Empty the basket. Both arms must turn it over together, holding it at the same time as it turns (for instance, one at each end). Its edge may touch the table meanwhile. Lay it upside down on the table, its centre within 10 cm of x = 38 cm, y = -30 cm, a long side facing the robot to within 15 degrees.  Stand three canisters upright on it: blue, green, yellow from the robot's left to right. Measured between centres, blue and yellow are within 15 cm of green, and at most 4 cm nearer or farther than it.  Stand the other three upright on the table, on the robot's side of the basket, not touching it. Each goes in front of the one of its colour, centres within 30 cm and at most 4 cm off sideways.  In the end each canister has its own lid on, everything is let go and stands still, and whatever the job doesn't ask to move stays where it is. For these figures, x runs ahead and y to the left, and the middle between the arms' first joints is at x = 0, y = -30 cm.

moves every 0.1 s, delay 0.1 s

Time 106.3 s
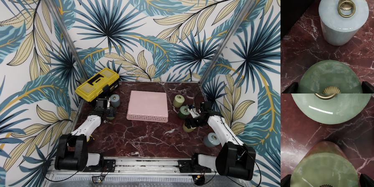C552 R596704336493597525597501523088 L443703362502579562600501496088

R499509501 L500508500
R499507499 L500506499
R498507498 L500506497
R498507497 L500507496
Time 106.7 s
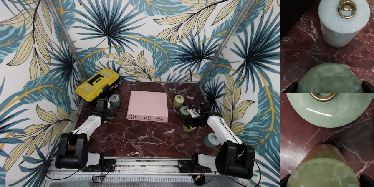C552 R596705337494596526597500523088 L443703363502577563600501496088

R498507497 L500508496
R499505498 L500506496
R499503499 L500502499
hold
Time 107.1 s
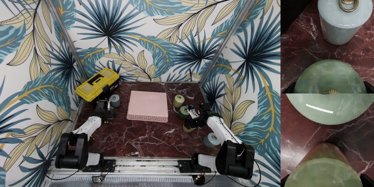C552 R596706336493596526597500523088 L443705362502578563600501496088

hold
hold
hold
hold
R499500499500500500460 L500500499499500500460
